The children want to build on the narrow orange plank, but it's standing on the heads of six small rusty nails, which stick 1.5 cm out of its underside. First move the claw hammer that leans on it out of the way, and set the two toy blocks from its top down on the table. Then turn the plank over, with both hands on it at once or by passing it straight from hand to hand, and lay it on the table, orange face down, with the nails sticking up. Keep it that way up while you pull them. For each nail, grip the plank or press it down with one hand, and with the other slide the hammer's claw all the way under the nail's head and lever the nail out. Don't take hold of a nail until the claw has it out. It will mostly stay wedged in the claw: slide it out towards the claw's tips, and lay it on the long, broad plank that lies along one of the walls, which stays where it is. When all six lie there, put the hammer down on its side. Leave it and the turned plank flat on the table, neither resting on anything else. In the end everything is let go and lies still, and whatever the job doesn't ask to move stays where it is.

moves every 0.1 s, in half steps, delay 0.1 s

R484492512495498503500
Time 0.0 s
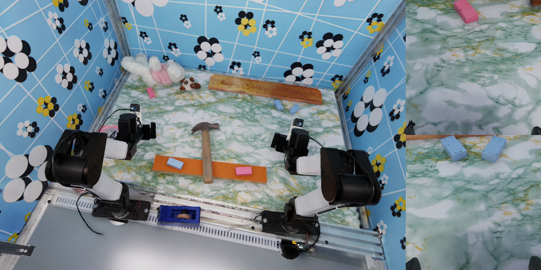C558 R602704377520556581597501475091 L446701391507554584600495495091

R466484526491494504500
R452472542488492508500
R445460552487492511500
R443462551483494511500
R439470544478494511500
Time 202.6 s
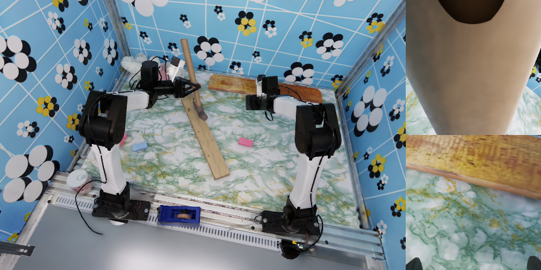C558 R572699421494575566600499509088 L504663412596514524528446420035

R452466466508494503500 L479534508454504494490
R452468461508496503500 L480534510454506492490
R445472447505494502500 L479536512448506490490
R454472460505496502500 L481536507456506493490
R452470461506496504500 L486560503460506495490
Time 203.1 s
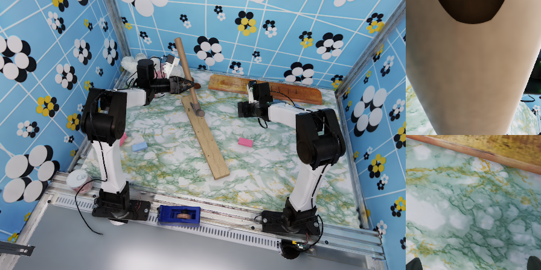C558 R561697411490575566599499516088 L499665416596513524526432432035

R454474456504496503500 L490580498464506495490
R445478443504496503500 L493600499466508495490
R455478458 L492588497471506496490
R456480457504496503500 L493564490474506497490
R456484452501498502500 L494536483481506498490
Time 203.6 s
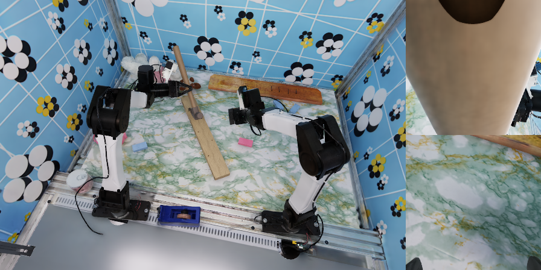C558 R551695401486574565598500521088 L498676419596514523525424440035

R448486441501496502500 L497524481484508499490
R457484454 L498526479484508499490
R459488453501496502500 L498530479482508500490
R460494451498498501500 L498530479482508500490
R453498441497498499500 L497530481482506500490
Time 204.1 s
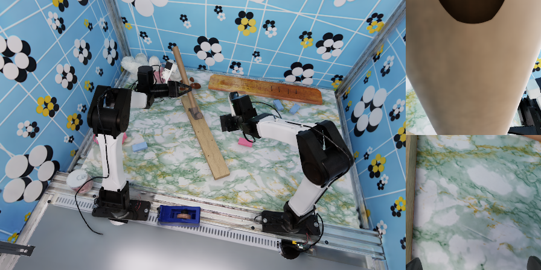C558 R541694392483574565597500526088 L497676419597513523524424440035

R442498433498494501500 L496530484482504500490
R447500433498496501500 L498526487485502501490
R456500439498498501500 L499520494489502501490
R455500442498498501500 L499512498494500501490
R452500439498498501500 L500506500
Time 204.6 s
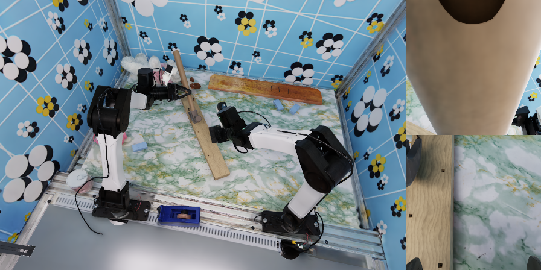C558 R529696379478575562595500533088 L497679417597514520523420445035

R456500443
R464520449498500501500
R475534459500502500500
R482544469499502498500
R486546485
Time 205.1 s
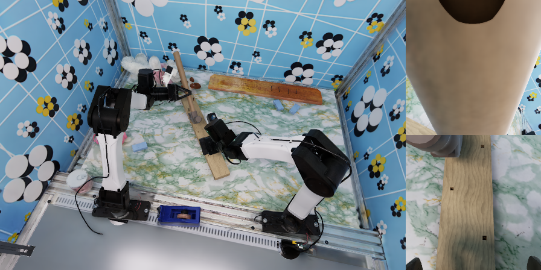C558 R520699368476577560593501537088 L497679416597514519523419446035

R490544498
R497540504
R498532505
R496526506
R496522504
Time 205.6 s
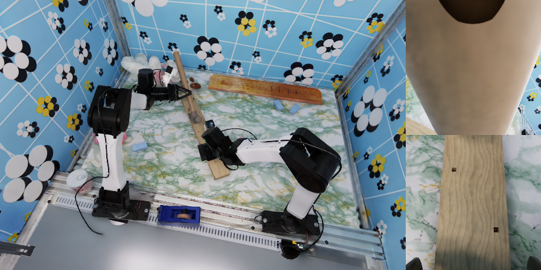C558 R519707367477577559593500536089 L497679416597514519523419446035

R497522504
R499524503
R501526502
R501522502
R501516502
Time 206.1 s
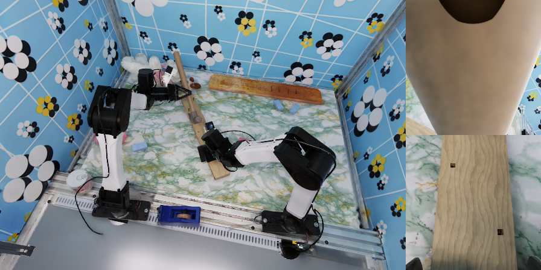C558 R519710367476577560593501536089 L497679416597514519523419446035

R499508503
R499506503
R500508500
R502508499
R500504500
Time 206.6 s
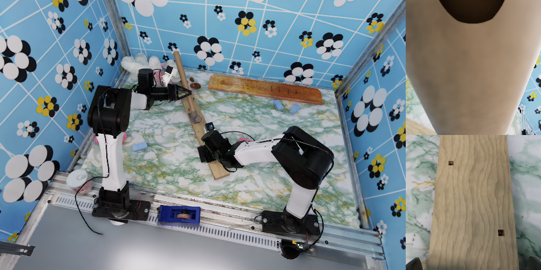C558 R519711367476576560593501536089 L497679416597514519523419446035

hold
hold
hold
R500500500500500500463 L500506504
R500500500500500500463 L497512508
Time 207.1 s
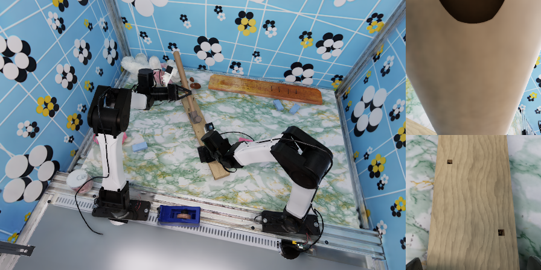C558 R519711367477576560594500535080 L497679416597514519523419446035

R500500500500500500480 L497512508
R500500500500500500488 L497516513498502501490
R500500500500500500488 L496514515
R500500500500500500488 L497508517
L497502517
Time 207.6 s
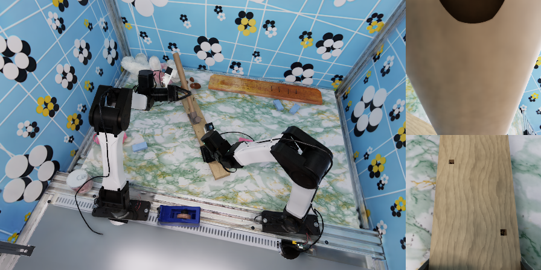C558 R519711367477576560593500535065 L496682418597515520523419447035

L495498518
L497496517
L499498512
L500498504
hold
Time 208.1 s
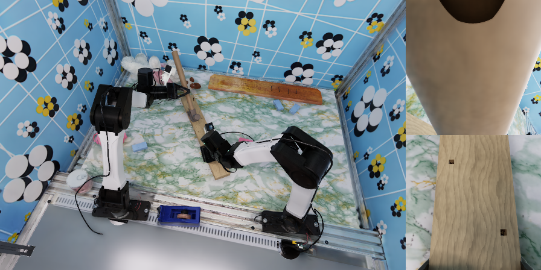C558 R519711367477576560593500535065 L495682421597515521524419446035

hold
hold
hold
hold
hold
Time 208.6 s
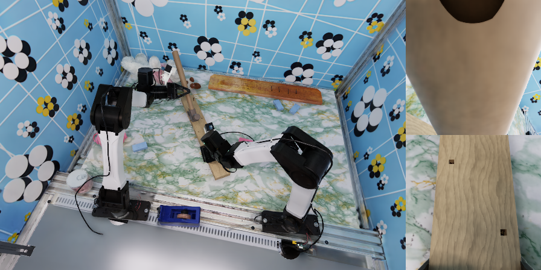C558 R519711367477576560593500535065 L495682421597515520523419446035

hold
hold
hold
hold
hold
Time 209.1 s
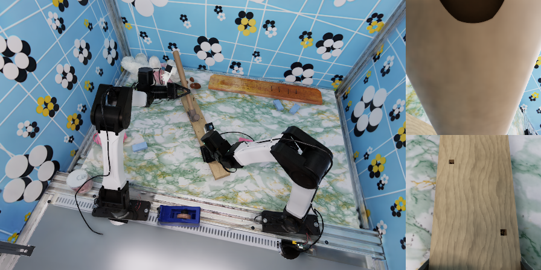C558 R519711367477576560593500535065 L496682421597515518523419446035

hold
L499514498
L496528496502498499490
L494530501499498498490
L492530506
L487534515494496501490
L485536523493494504490
L483532533491492504490
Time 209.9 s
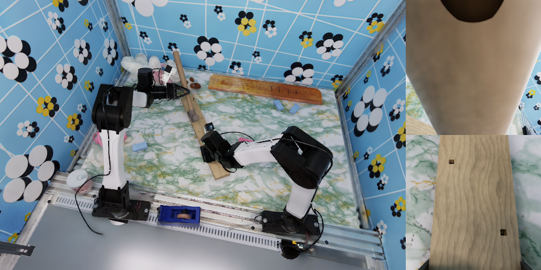C558 R519711367477576560593500535065 L495682421598512515518419445035

L479528539492490506490
L480520541494490505490
L484514539496490506490
L486508534498490505490
L490504529500492504490
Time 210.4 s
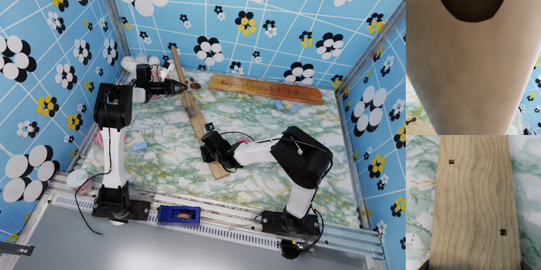C558 R519711367477576560593500535065 L492683428598512517519419445035

L493504526510490506490
L491502527522490509490
L494494514533488513490
L497488504544488516490
L501484493550484520490
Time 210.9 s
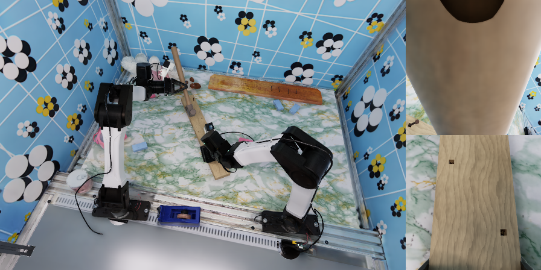C558 R519711367477576560594500535065 L492683429598512515519419445035

L504482485555482522490
L505480482556482523490
L505480482558482523490
L506480481558484523490
L507480479559484524490
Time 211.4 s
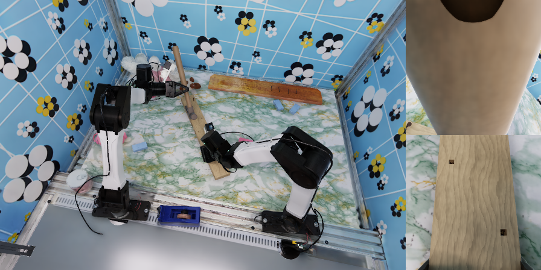C558 R519711367477576560594500535065 L494679423597515519524434428035

L507480479559484524490
L506480477561484523490
L506482477560484522490
L506482477560484522490
L508484476561484523490
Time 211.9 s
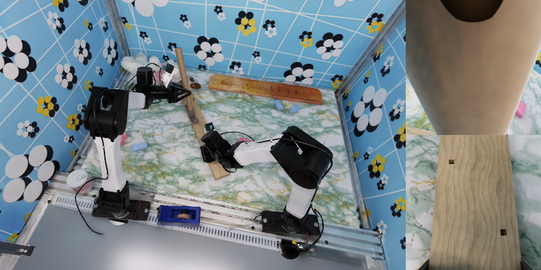C558 R519711367477576560594500535065 L496676416595518524530455416035

L508484476561486523490
L509486478561486523490
L507488479558484523490
L504490480557482521490
L503492483555482522490
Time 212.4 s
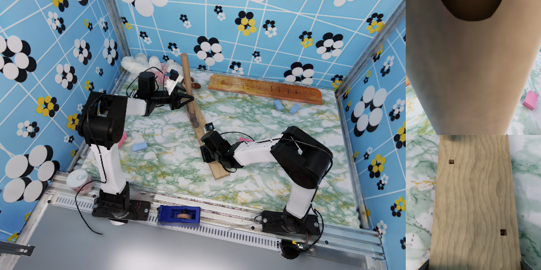C558 R519711367477576560594500535065 L500674408594519528532481407035

L501492484554482520490
L500492482550482520490
L505492473539486516490
L506492468530488512490
L500466478521488507490
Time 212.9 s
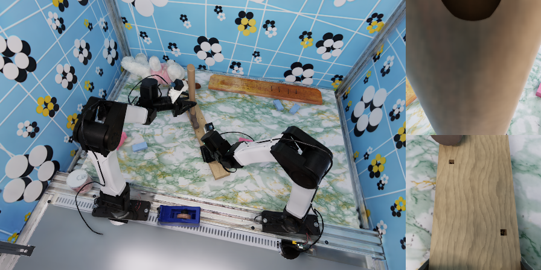C558 R519711367477576560594500535065 L502674402592520534533507406035

L497442486516490505490
R500500500500500500521 L498416492516490505490
R500500500500500500521 L501390493522492505490
R500502500500500500516 L505390497526494503490
R500492500 L513408491541496506490
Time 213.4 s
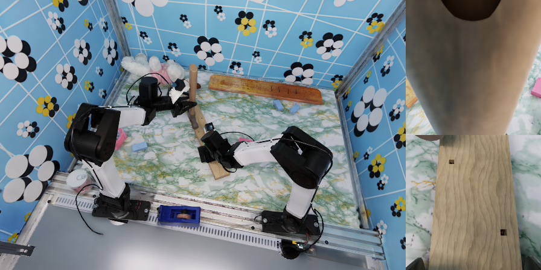C558 R519711367477576560594500535084 L502667398591522535533512406035

R502482499 L518438482550498511490
R502452499 L523462475555500515490
R500422500 L524470472557500516490
R497420504 L513474480547496510490
R503406510 L509472482547496510490
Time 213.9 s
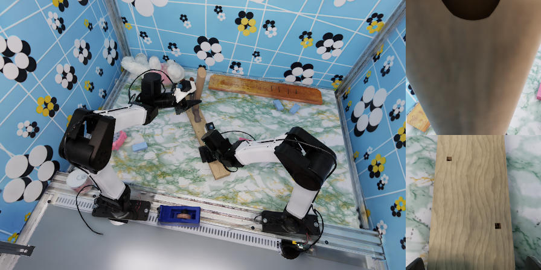C558 R520710366478578559594499535085 L507660395592520534527532409035

R518410509498502501500 L508466485549496509490
R528416506 L508460485553496507490
R542416517492502502500 L513456480555496506490
R563428523489502501500 L512456479555498506490
R571442521487502500500 L511458481555496506490
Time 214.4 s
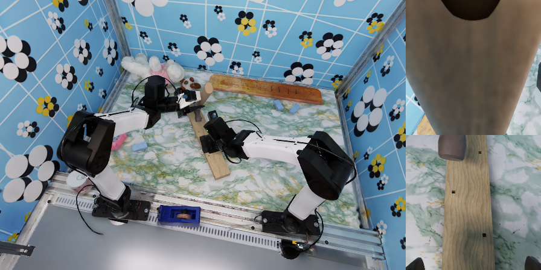C558 R522693369478576560594502533085 L511662390592522533518551416035

R570444519485498501500 L512456483556496506490
R566440516486496503500 L513454482558496505490
R559440515488496504500 L512454483555496504490
R558438514488496504460 L512452483558496505490
R560438513488494504460 L512450483560496504490
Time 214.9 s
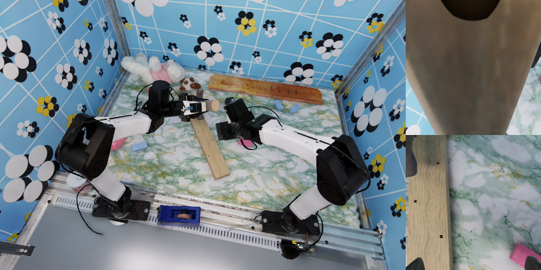C558 R537685375481581555596504527076 L515662385592522531509568427035

R555442511488494504460 L511450486557496503490
R559438511488496504478 L518458482559496502490
R561436510487494506487 L525464479559496502490
R555440508489494505500 L526466480556496501490
R555442508487496504500 L539476479555496499490
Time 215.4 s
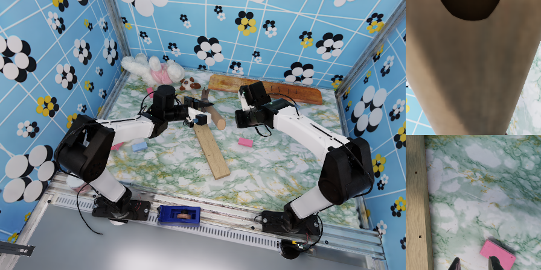C558 R550677381482584551597506523024 L520662380593522530499583444035

R550444506484494504500 L548484480555494499490
R545450509484496504500 L550492484552492497490
R529460508480496505500 L556510486547490499490
R510472502478498504500 L554518491544488498490
R498472501476498505500 L555516495543486497490
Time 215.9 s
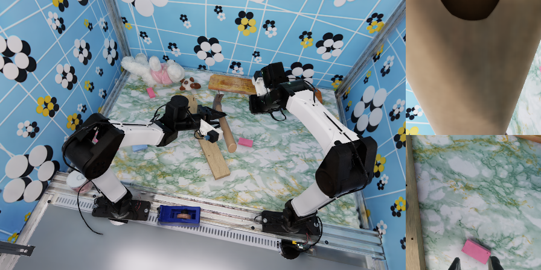C558 R559666387482587547598509520024 L531667372594520526490592463035

R489472501477500507500 L556510492544488494490
R486472498477502507500 L558504491546488493490
R484476495479504506500 L557494494545488491490
R486484489480504505500 L544476503540486487490
R487488487483504506500 L538462510539484483490
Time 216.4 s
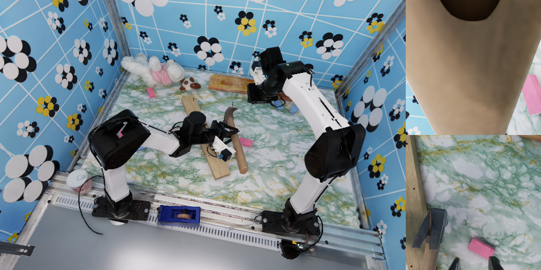C558 R557661392482590539598512518024 L544681364594526524480595476035

R487488487483502506500 L538446517539484479490
R483488488486502507500 L537440522538484477490
R481486489487500506500 L535438516533486477490
R484490486489500505500 L529440514530486479490
R487490487489500505500 L523442515527486478490
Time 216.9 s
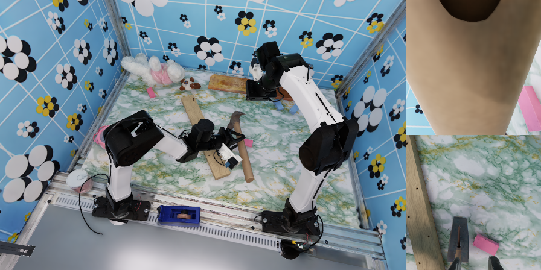C558 R556660392482592534598514514024 L550685362593526526478596485035

R488490488491500504500 L522442518525486479490
R488490490492500506500 L520444517525486479490
R487490491492500506500 L520442517525486479490
R488492490492500506500 L521442514525488479490
R488492490494500505500 L517440516522488478490
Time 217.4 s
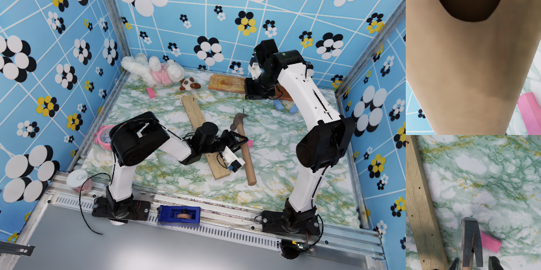C558 R554659393482593532598514513024 L553687361593525526476597490035

R489494487494498505500 L512436519520486477490
R491492487496498504500 L506434521519486475490
R493492490496498504500 L507432523519486475490
R493492490496498504500 L506434521517486476490
R494494492 L506434521518486478490
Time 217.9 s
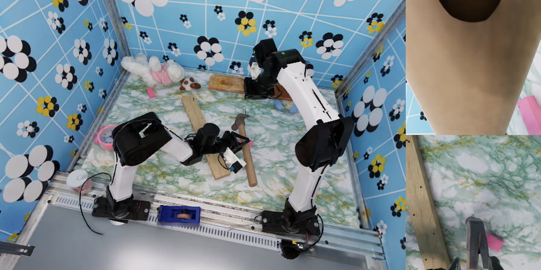C558 R554659392482593531598515513024 L554687360593525526477597492035

R496498493 L505438520516488479490
R497502495 L505442515514490479490
L504450512512492483490
L502460508509496487490
L502470504506498490490
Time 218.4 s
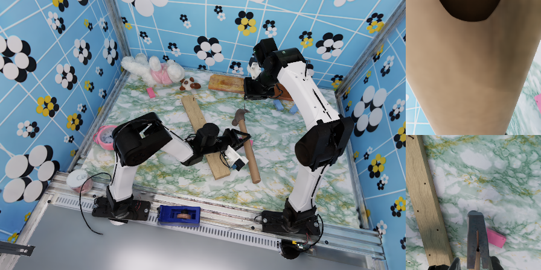C558 R553658391480594529598517513024 L555683363593518532482598496035

L501478502505500491490
L500484500
L499492498
hold
hold
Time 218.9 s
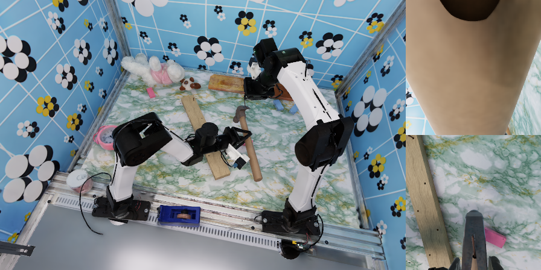C558 R553658391480594529598517513024 L555679363593513533487599499035

hold
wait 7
R495518507504492494500
R488540512506484490500
R487550513505484488500
R491552513504486489500
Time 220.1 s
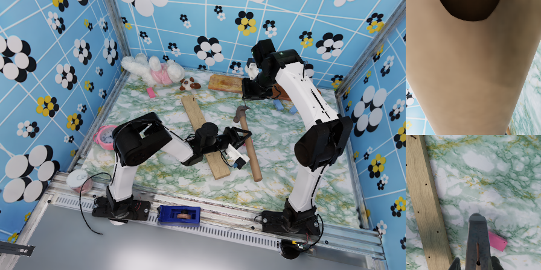C558 R551661392480594529597516516024 L555679363594512533487599499035

R497536517505492493500
R499530516504494496500
R503524510503496496475
R503518505503496496475
R504514503501498497491
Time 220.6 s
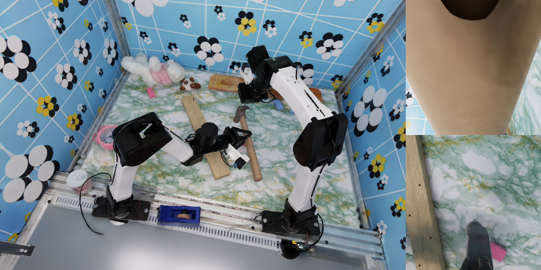C558 R550666394481593530597513520009 L555679363594513533487599499035

R500510500
R500508500
R500508500
R501502497512498501500
R502494495521500503500 L502496499
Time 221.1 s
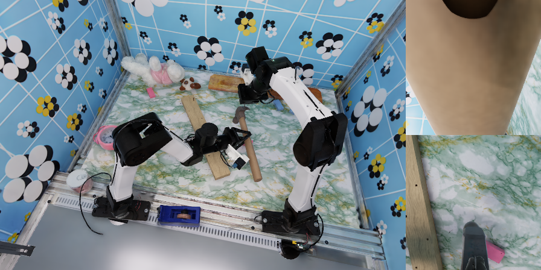C558 R550668394483594531597512520001 L555680363593514533486599497035

R505482491531502505500 L503490501
R505466491538504506500 L504480504506500495490
R503460492540506505500 L504478507506498495490
R501460493539506507500 L504480507504496496490
R501460493539506507500 L502482508502496495490
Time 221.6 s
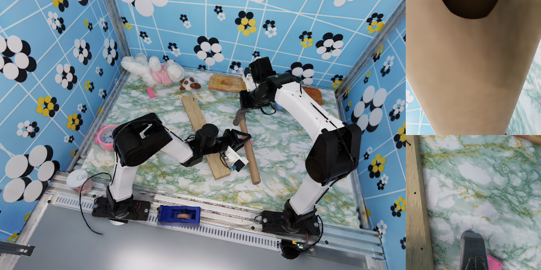C558 R552668392482586547597509521001 L555682361594516531484599498035

R500458491538506510500 L502484508
R502452481529506508500 L502484508
R504448471519504506500 L500488509
R506448462512504505500 L500492509
R507452452504502504500 L497502508
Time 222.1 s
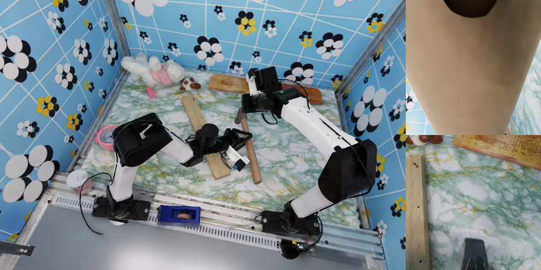C558 R552663390481576562597508521001 L555679362594513532487599500035

R510468462 L498504501
R510482475 L502506495
R508492485 L503506492
R507492488 L503506492
R505492488 L501504493
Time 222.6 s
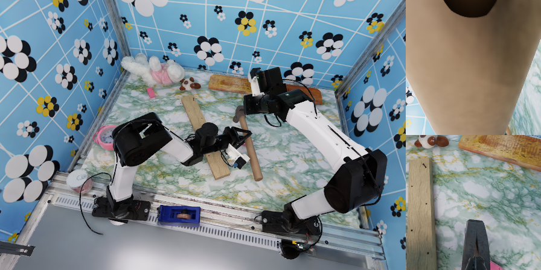C558 R552659385479575563597508522001 L555679363593512534487599499035

R506490490 L502504495
R505490491 L502504495
R504488494 L502502495
R503492496
hold
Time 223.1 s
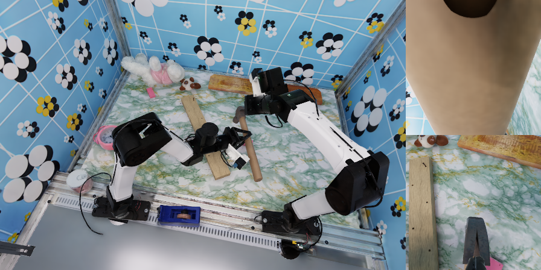C558 R553658384479575563597509521001 L555680363593514533486599498035

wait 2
R514500529504502498500
R529500555504506498500
R540498581505506497500
R532496578506504499500
R529498581510502497500
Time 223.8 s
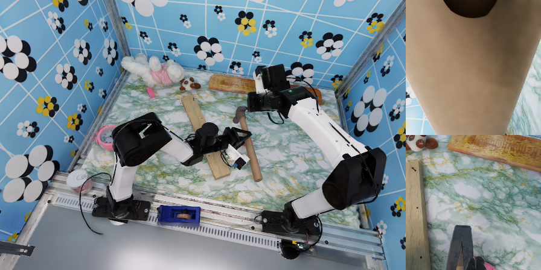C558 R558659389484576563598508516001 L555680363593514533486599498035

R526502583511500499500
R532504596511500499500
R527504582511500499500
R527510581511500499500
R527516581511500499500
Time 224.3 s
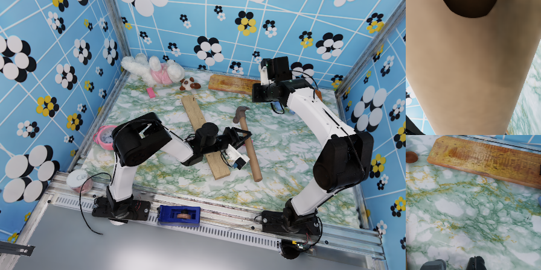C558 R564662402488575565599506512001 L555680363593514533486599498035

R531524594513500500500
R527522581511500499500
R526522579511500499500 L492496511492500497490
R527520582513500500500 L484490521482498495490
R534524595513500500500 L478486529471498492490
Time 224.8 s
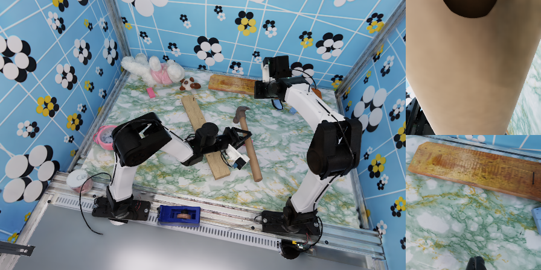C558 R570669413491574566599504509001 L555679363594514533487599497035

R530524579511500499500 L480488528474496493490
R530528579511500499500 L479492530470496493490
R530528579513500498500 L482496527468498494490
R536530591513500500500 L479498526463500494490
R532526578511500499500 L482498522469500495490
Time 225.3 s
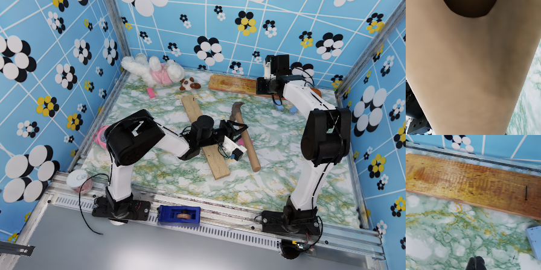C558 R575676425493572569600503506001 L551676368593513533492598482035

R532530578511500499500 L481496525468500494490
R533530580511500499500 L481494525465500493490
R538536590513502498500 L480494528462500492490
R535534574510502497500 L482496522468500494490
R536538572508502498500 L482496522468500494490
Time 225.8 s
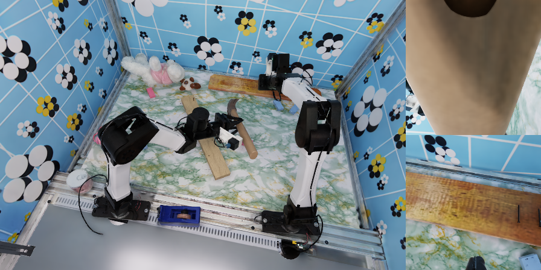C558 R581682438496570571600502503001 L547673374593514533498594465035

R537536575510502497500 L482496522465500493490
R544538588512502496500 L479496526461500493490
R538536568508502498500 L484498521469500495490
R535552556505502497500 L481496525466500495490
R531562554505502497500 L481496525463500494490
